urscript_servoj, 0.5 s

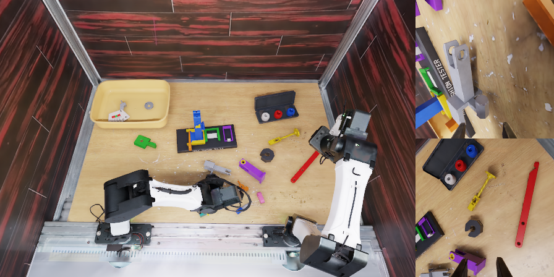R joints -21 63 73 -67 -12 22, 261 -360 258, 57 1 -82, -50 -79 -36, 26. L joints -77 106 58 -24 -43 36, 199 -22 49, 71 -6 -70, -67 24 -71, 33. Camera -137 -15 981, 49 2 -87, 2 -100 -1
servoj([-0.3591, 1.1076, 1.2802, -1.1627, -0.2048, 0.3782]) # right
rq_move(184) # right
servoj([-1.3401, 1.8483, 1.0195, -0.4190, -0.7528, 0.6309]) # left
rq_move(165) # left

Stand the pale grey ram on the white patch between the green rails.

rq_move(186) # right
servoj([-1.2874, 1.9062, 1.0144, -0.3151, -0.7334, 0.6856]) # left
rq_move(163) # left
